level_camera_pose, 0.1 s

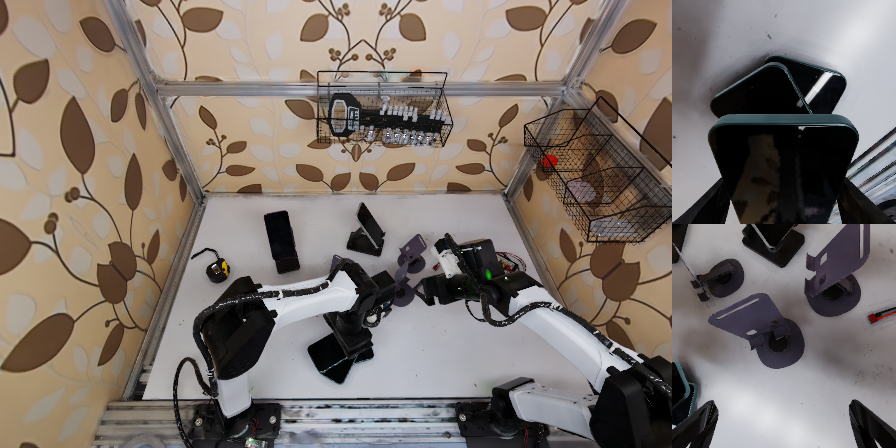R 247 756 444, -39 78 48, 90 22 38, 93. L 21 810 320, -9 99 -6, 51 0 -86, 71. Camera 885, 0 76 65, 100 0 0
R562689361461578548590522538093 L505702330491599494551500414071

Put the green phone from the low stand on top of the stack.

L505703330491599494551500414030
